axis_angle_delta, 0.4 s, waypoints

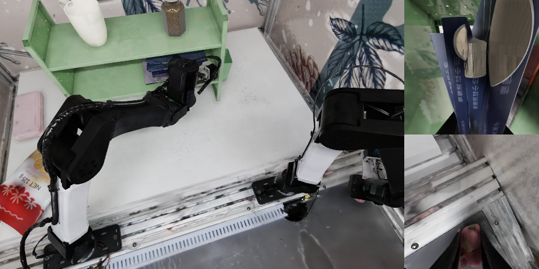R -69 -521 25, 29 -33 -90, -49 -86 16, 28. L 437 -81 197, 98 -10 -16, -16 2 -99, 28. Camera -126 7 714, 47 -15 -87, -29 -96 0

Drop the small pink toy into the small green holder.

right position: -0.4 -0.2 -0.3; rotation: 0.38 0.90 -0.23 1.5; gripper: 2.1
left position: 0.8 0.2 -2.0; rotation: 0.25 0.97 0.05 4.4; gripper: 0.0
